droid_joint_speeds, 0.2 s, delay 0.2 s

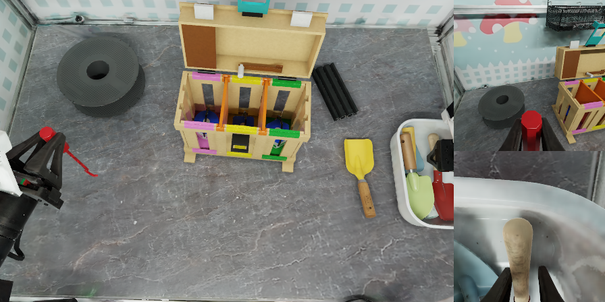R joints -28 113 75 -40 -7 -29, 367 -480 21, 24 -1 -97, 1 -100 1, 30. L joints 5 35 32 -5 20 3, 286 274 286, 96 -25 -13, -25 -97 0, 18. Camera 122 1 729, 33 2 -94, 3 -100 -1

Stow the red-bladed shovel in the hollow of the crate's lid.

[0.00, 0.00, -0.01, 0.00, 0.00, -0.03, 0.71, 0.00, 0.00, 0.00, 0.00, 0.00, 0.00, 1.00]
